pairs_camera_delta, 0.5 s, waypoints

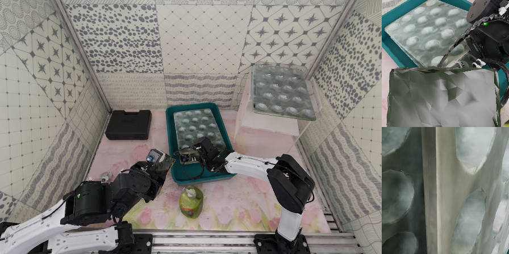R 60 116 924, -14 -11 98, -11 -99 -12, 13. L -105 136 613, 39 -30 87, 84 50 -20, 51. Camera 884, 0 -64 -77

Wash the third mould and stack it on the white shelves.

R: position x=+12 y=-46 z=-54 rotation rx=+16.0 ry=-1.9 rz=-0.1 grip=-13 | L: position x=+10 y=-5 z=+3 rotation rx=+0.0 ry=-0.1 rz=+0.1 grip=-4
